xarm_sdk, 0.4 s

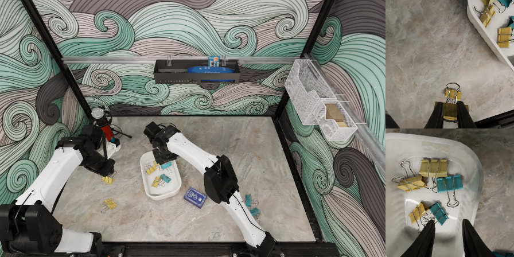R 367 67 107, 24 11 -96, 41 -91 -1, 32. L 276 287 164, 19 -8 -98, -38 -92 0, 19. Camera -134 -60 893, 66 0 -75, 0 -100 0
right.set_servo_cartesian([366.8, 67.5, 107.2, -179.6, -15.2, 23.8])
right.set_gripper_position(287)
left.set_servo_cartesian([275.5, 286.9, 163.6, 179.8, -12.0, -22.3])
left.set_gripper_position(172)

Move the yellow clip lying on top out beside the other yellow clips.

right.set_servo_cartesian([375.2, 68.7, 104.9, -180.9, -16.9, 23.6])
left.set_servo_cartesian([275.6, 286.9, 163.2, 179.7, -11.8, -22.3])
left.set_gripper_position(0)
